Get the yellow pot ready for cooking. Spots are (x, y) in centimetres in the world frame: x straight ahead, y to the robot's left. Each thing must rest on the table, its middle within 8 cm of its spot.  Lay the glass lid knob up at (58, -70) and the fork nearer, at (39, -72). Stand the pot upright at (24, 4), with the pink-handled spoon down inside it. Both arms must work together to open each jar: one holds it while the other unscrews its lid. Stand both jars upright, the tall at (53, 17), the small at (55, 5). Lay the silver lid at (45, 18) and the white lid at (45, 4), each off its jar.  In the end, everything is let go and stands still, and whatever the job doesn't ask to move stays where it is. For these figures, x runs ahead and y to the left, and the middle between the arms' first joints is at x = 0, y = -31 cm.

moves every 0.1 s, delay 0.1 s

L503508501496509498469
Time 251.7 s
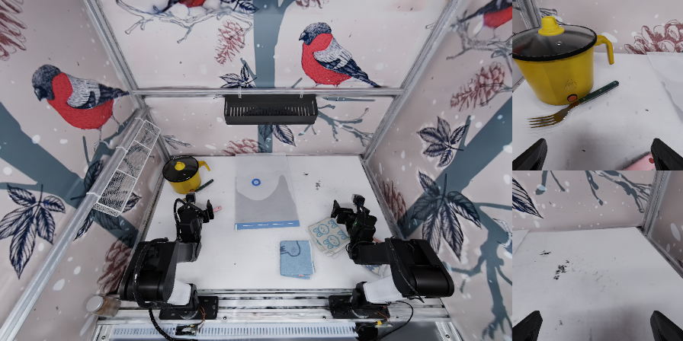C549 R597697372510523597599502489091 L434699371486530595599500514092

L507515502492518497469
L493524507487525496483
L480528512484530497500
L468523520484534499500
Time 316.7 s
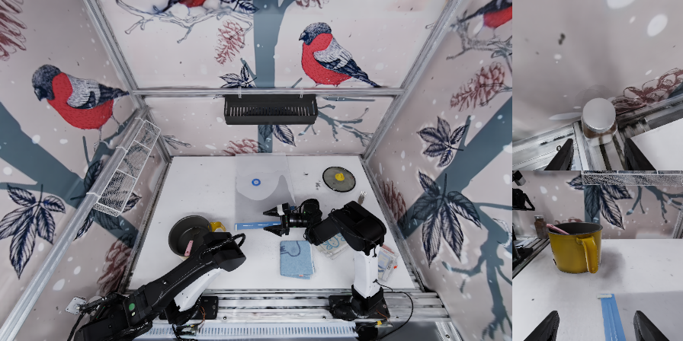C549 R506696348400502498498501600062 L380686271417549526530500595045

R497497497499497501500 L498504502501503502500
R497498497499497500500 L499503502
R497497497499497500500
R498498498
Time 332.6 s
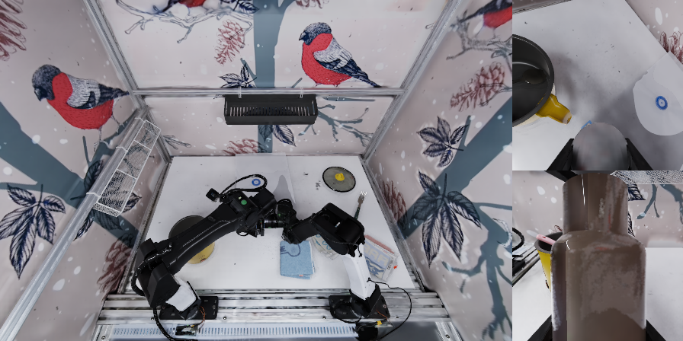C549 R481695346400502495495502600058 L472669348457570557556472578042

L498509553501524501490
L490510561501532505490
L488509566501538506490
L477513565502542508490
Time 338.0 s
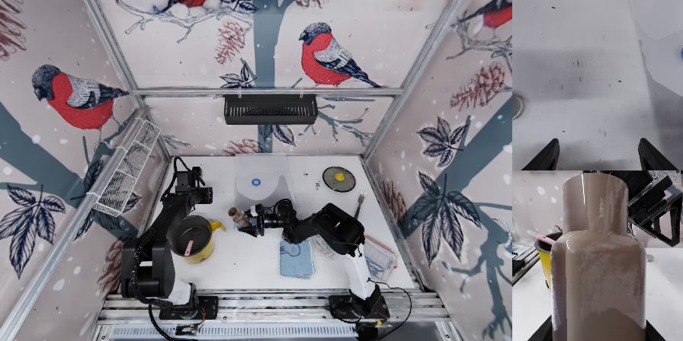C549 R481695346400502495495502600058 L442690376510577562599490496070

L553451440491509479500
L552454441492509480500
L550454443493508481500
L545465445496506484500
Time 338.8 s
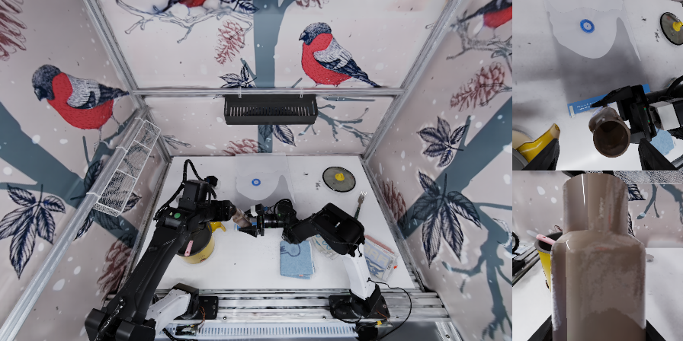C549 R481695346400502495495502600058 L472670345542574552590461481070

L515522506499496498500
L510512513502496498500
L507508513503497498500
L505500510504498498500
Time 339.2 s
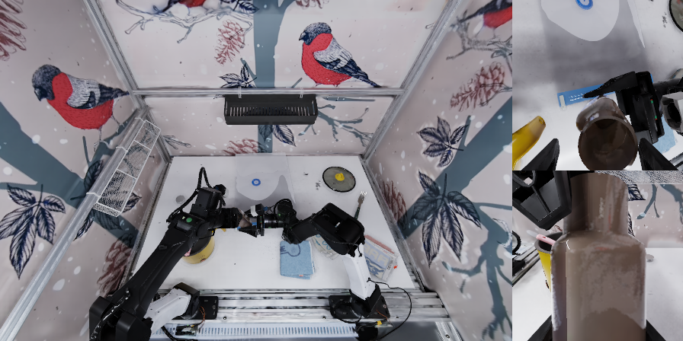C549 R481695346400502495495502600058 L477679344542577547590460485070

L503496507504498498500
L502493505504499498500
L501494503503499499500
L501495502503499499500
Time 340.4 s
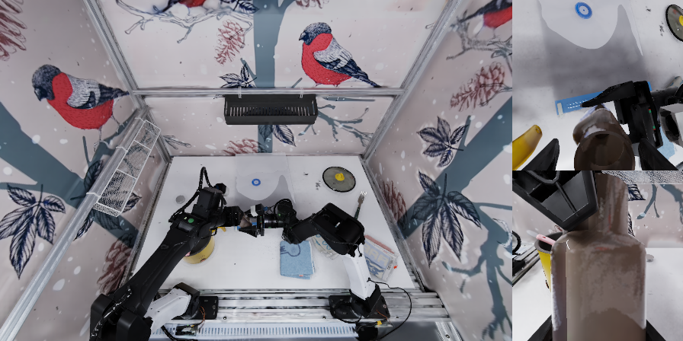C549 R481695346400502495495502600058 L478679346542575551590459485070

hold
L500500500500500500460
L500500500500501500460
L500500500500500500460
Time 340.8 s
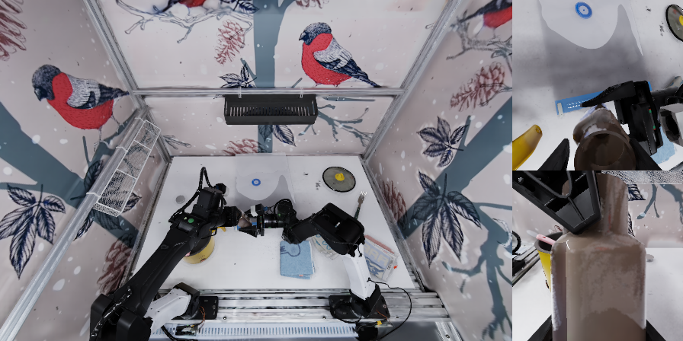C549 R481695346400502495495502600058 L478679346543575551590459485046

L499501500499500501462
L499501500499500501462
L498501500499500501462
hold
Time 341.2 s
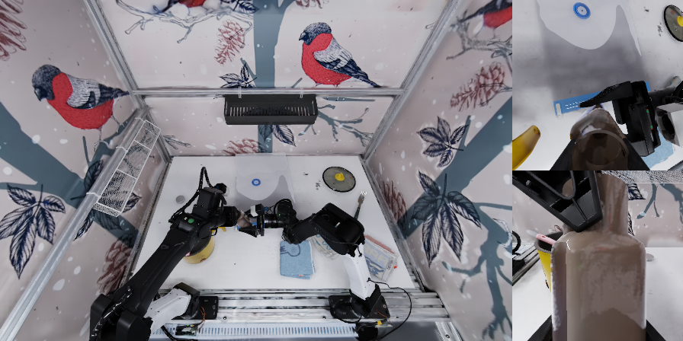C549 R481696346400502495495502600058 L478679346543574551590459485039

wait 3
R500498499500499500534
R500498499501499501534
R507497498501498501529
R513500497 L503494503503500498490
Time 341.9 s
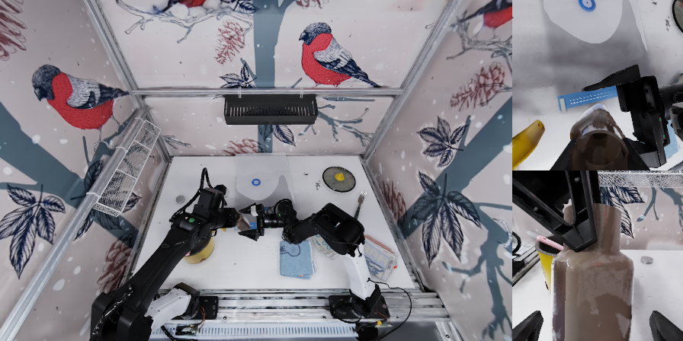C549 R481694346400500495495500600090 L477681345540578548591461487039

R531502501499500499500 L504490506505500497490
R545501505499502499500 L504490506505500497490
R549495507500509500500 L503490506505500497490
R546490507502515501500 L503491505504500498490
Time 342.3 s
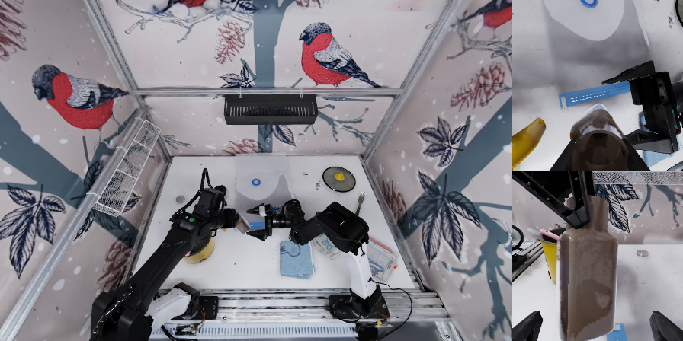C549 R492697348400501498498502600090 L477681345540578548591461487039

R530491494501519501500 L498493509502498500490
R516495485500522500500 L494494514501496502490
R506497486499520500500 L485493531499492505490
R501497491500516500500 L476496547496489509490
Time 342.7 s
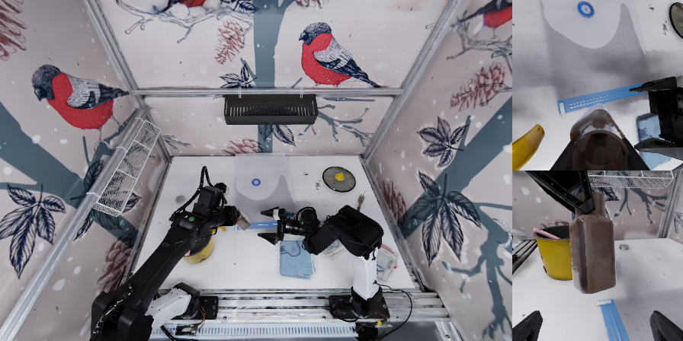C549 R502696345401501512512502599091 L478679347541576551591461486039

R501496503500513500500 L463500559494485512490
R502497507500509500500 L454504562493484514490
R502498506499506499500 L444510558492484515490
R501499502499504499500 L439515554491485516490
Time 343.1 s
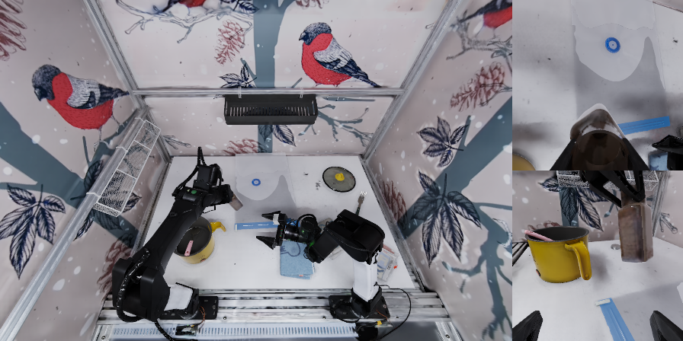C549 R502695342403501523523501597091 L468675369526579555595468502039

R501500501499503499500 L434520548490485516490
L433523545489486515490
R500502500 L433523543489486515490
R500502499 L433523543489486515490
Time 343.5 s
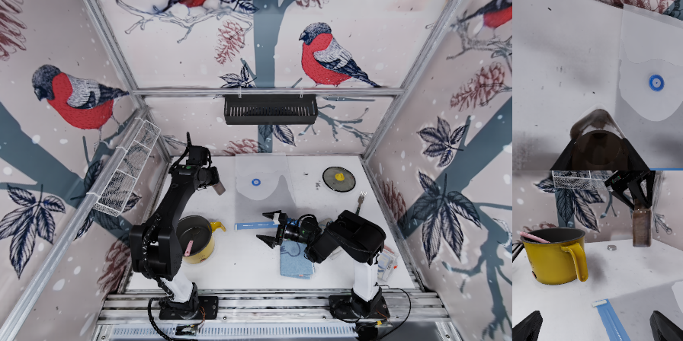C549 R502694343403500526526500597091 L448678389506584554596480519039

R500503499 L434523542489487513490
R500504499 L434523542490487512490
R499504500 L429526533491489510490
R499503500 L426530525491491508490
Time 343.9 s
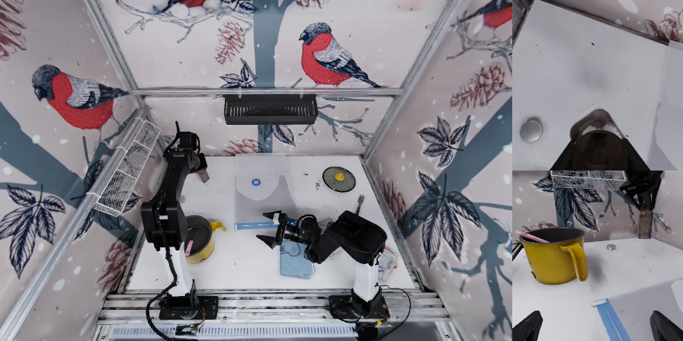C549 R502694343404501526526501596091 L428681408490585552594491533039

R500502500 L429532510491495506490
R500501500 L433532502492497505490
L451534495492499504490
L467532497493501502490
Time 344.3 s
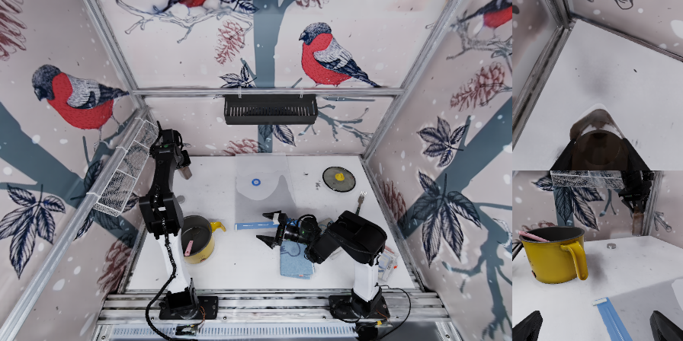C549 R502695343404502526526501596091 L405687415481585549591497541039

L485533499495502501490
L494535499495502500490
L500533497495502499490
L502532494494502499490
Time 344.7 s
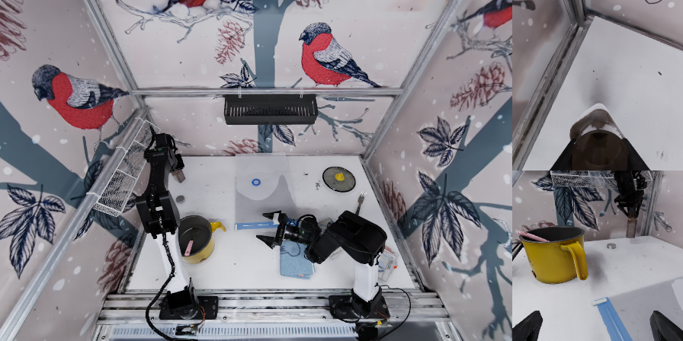C549 R502695343404502526526501596091 L398692414479585548591499541039

L502526494495501499490
L502522495495501499490
L502517495496501499490
L502515496496501499490
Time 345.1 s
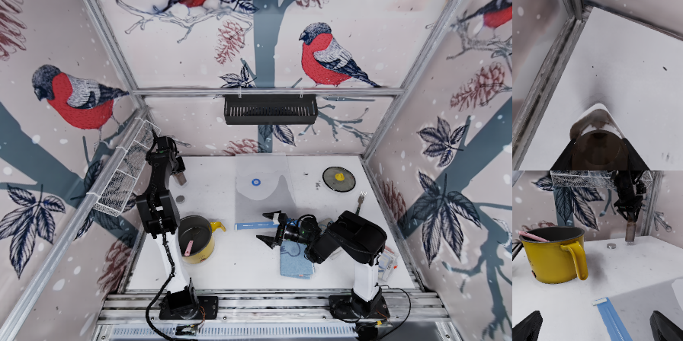C549 R502695343404502526526501596091 L399696414480586547591500540039

L502515495496501499490
L502515494495501499490
L502515494495500499490
L501512495496500500490
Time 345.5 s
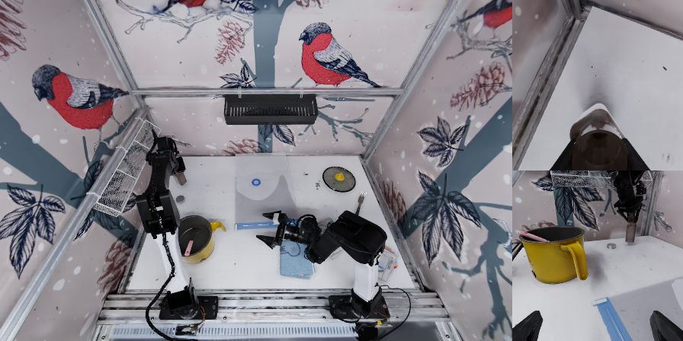C549 R502695343404502526526501596091 L399697414480586547592499540039

L501511495496500500490
L500510495496500499490
L500506497
L501502498
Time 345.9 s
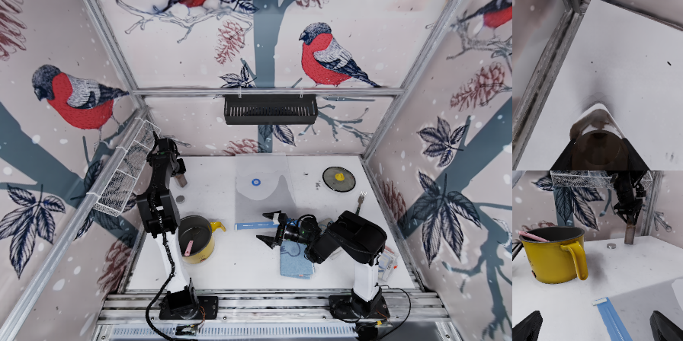C549 R502695343404502526526501596091 L399700413481587545592500540039

hold
hold
hold
hold
hold
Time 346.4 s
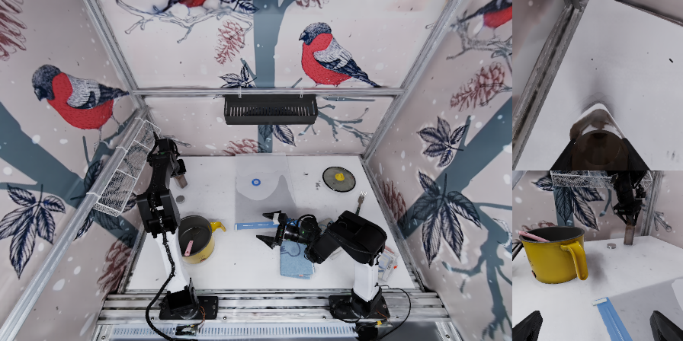C549 R502695343404502526526501596091 L399700413481588544592500540039

hold
hold
hold
L499499501501500501540
L499499501501500501540
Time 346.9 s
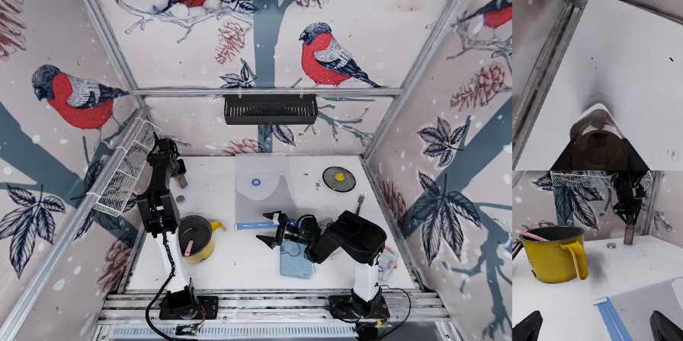C549 R502695343404502526526501596091 L399700413481588543592500540041

L499499501501500500540
L500499501501500500516
L500499500501500500511
L501500500500500500505
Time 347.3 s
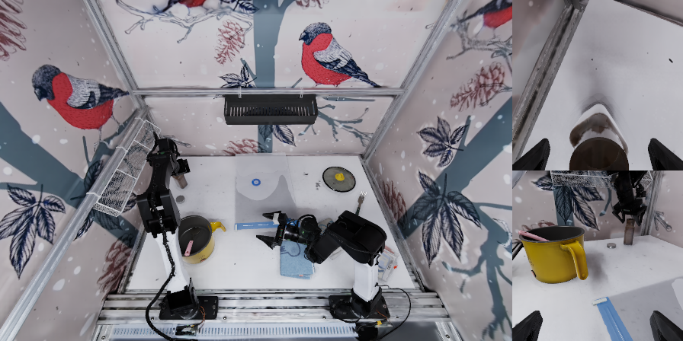C549 R502695343404502526526501596091 L399700413481588544592500540089

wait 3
L500501498
L500502497
L503495494
L505488491
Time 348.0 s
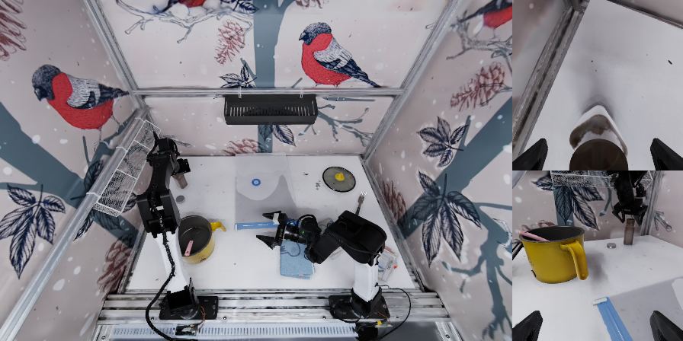C549 R502695343404502526526501596091 L399699413481588544592500540091

L511469484501501500500
L515450477504501501500
L524444455506504501500
L530447437506507501500
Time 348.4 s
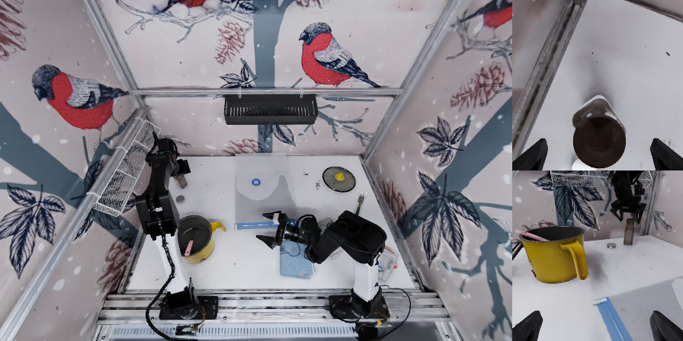C549 R502695343404502526526501596091 L401695408481588544592500539091

L531459423505508501500
L528464426506509502500
L522472426507506503500
L519477425506504503500
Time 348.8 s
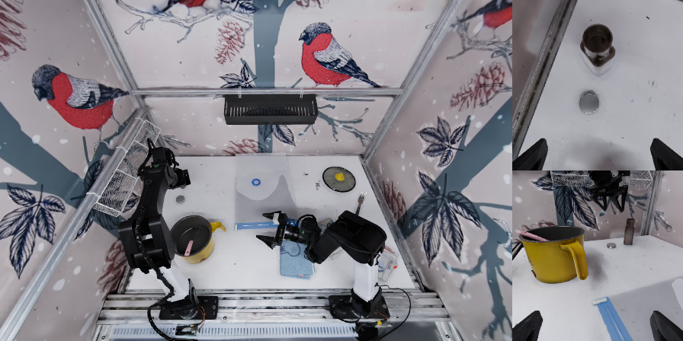C549 R502695343404502526526501596091 L411683382483587547594500534091

L511482422505498503500
L503485420505494502500
L495492417503488501500
L488499413500483500500
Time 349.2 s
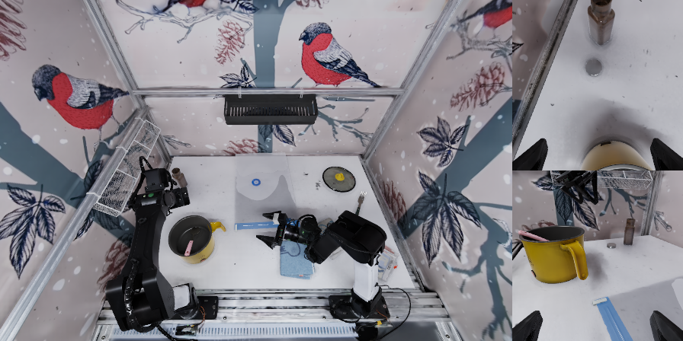C549 R502695343404502526526501596091 L416676357481582553594500534091

L485503413499479500500
L484506412498477499500
L481508412498473499500
L479508413498471499500
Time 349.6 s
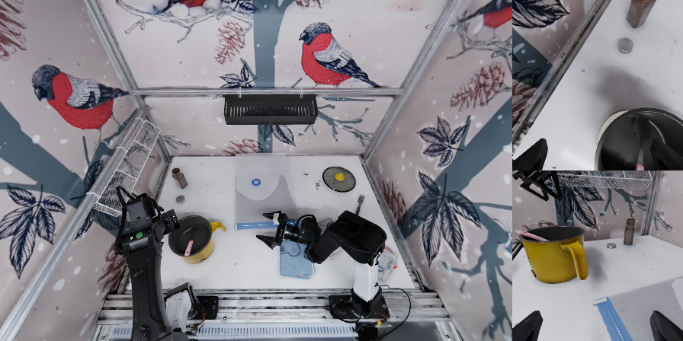C549 R502695343404502526526501596091 L410674330468579552585499553091

L477511415498466498500
L477513417497462498500
L481514421497459497500
L484514425498458496500
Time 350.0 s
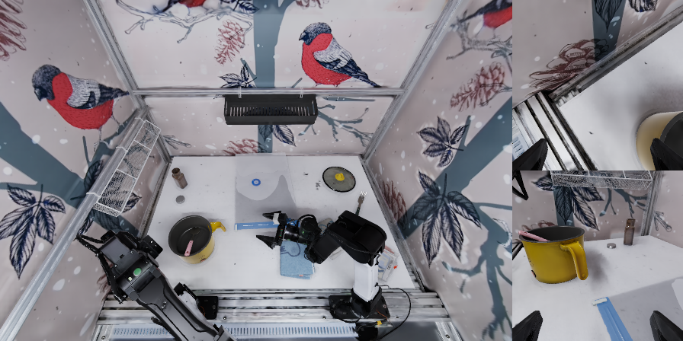C549 R502695343404502526526501596091 L400674301445577533552500586091

L491511433501461496500
L495508440504463496500
L501509450504475497500
L504511456503485497500
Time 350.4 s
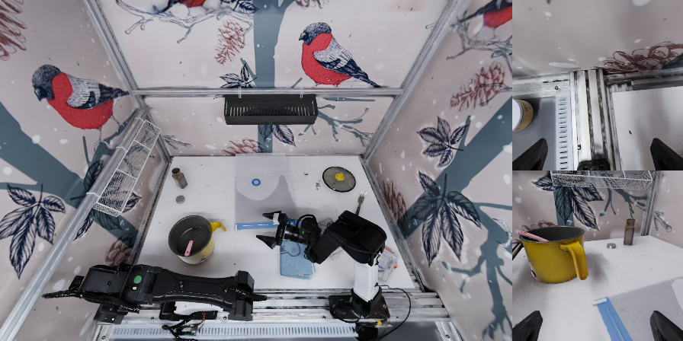C549 R502695343404502526526501596091 L395676279438578506508499600091

L508516461501499496500
L509519466500510495500
L508521470498522495500
L506521473496530496500
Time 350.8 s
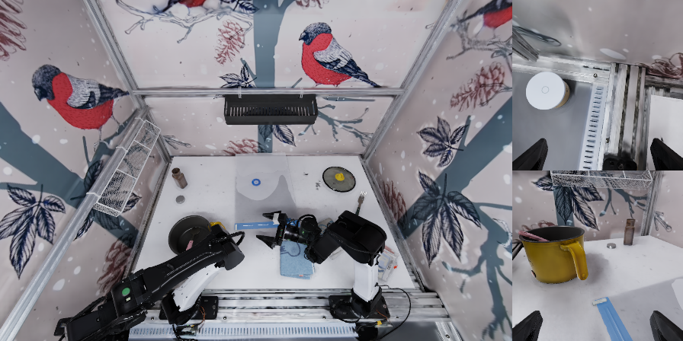C549 R502695343404502526526501596091 L398680258443582491484499599091

L500525467495536497500
L494528458495539498500
L482528456496535500500
L471524453495530503500
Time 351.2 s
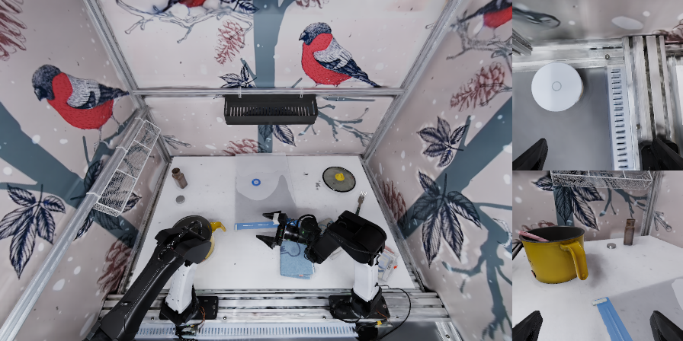C549 R502695343404502526526501596091 L401690246451587505505497600091

L469517461494522505500
L470512466495516505500
L477506478497511505500
L483503487499508504500
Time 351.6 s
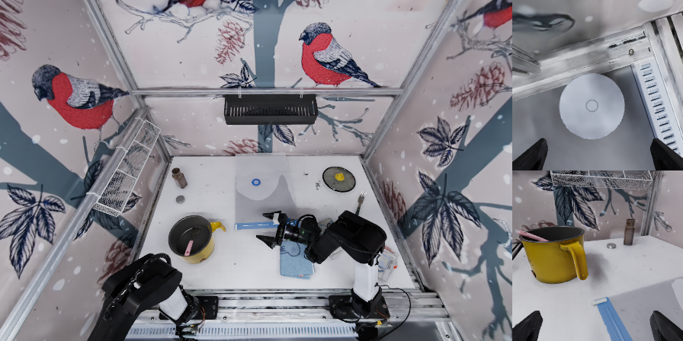C549 R502695343404502526526501596091 L393700231455588515529498596091

L490499495501505503500
L493497500502503503500
L495496503502502503500
L495496505503502502500
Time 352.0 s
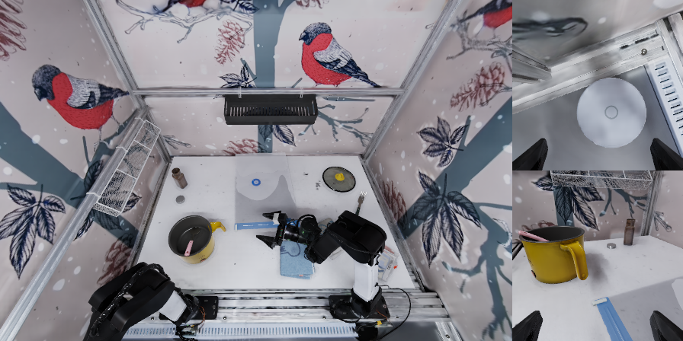C549 R502695343404502526526501596091 L391702227455588515533501594091

L496496506503502502500
L496496506503501502500
L497497506504501502500
L498498505503500501500
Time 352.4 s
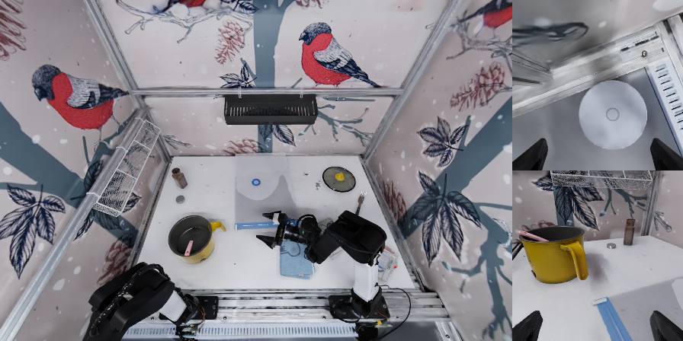C549 R502695343404502526526501596091 L390701227454588515534501594091

L499499504
L500500503
hold
hold
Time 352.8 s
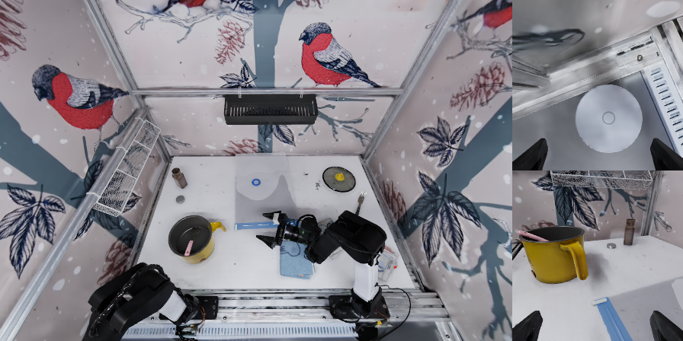C549 R502695343404502526526501596091 L389701228454587517534500594091

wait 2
L497507500499500501500
L493515501497500502500
L491525506498500501500
L491532511500499500500
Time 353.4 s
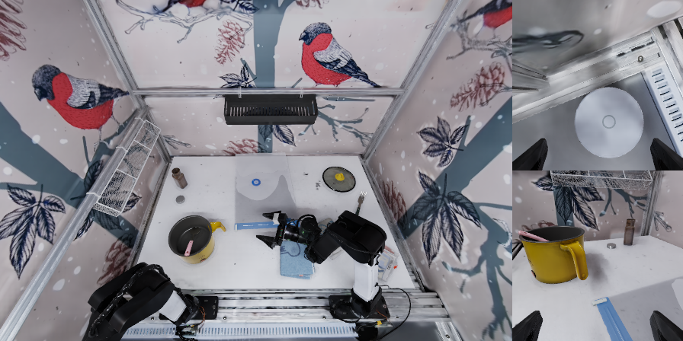C549 R502695343404502526526501596091 L389701228453587517535501594091

L492527508
L493522503500498500500
L495513498
L497508496
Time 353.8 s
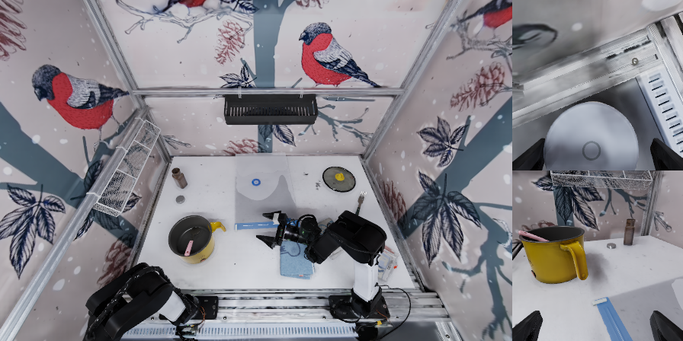C549 R502695343404502526526501596091 L386710233454587520536498593091

L499506498
L501505499
L501505500
L502505501
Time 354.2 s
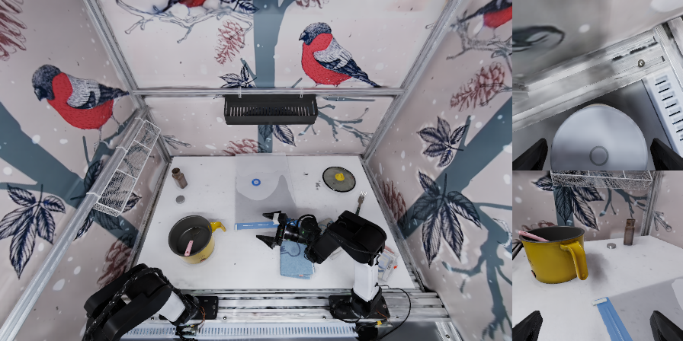C549 R502695343404502526526501596091 L386710232453587518535499594091

L501505500
L501503500
L500502499
hold
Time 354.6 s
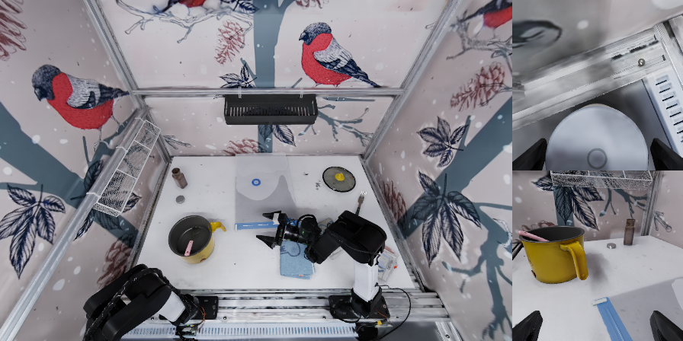C549 R502695343404502526526501596091 L386711233453587518535499594091

L501501500500500499460
L501501500500500499460
L501501500500500499460
L501500500500500499460
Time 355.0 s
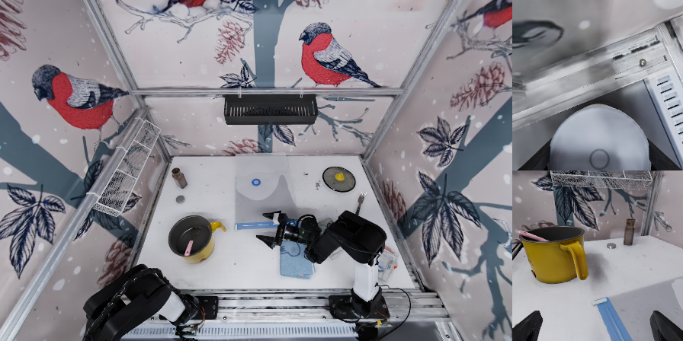C549 R502695343404502526526501596091 L386711232453587518535499594074

L501500500500500499460
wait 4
L504493504501500498490
L507487508504500497490
L508469509503500498490
L506451508
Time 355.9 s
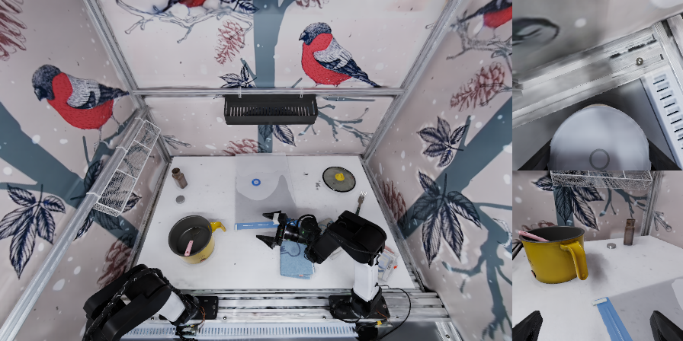C549 R502695343404502526526501596091 L387711234456587520535496594074

L505442518498506506490
L508442532497511510490
L515452558497521513490
L517458575498529516490
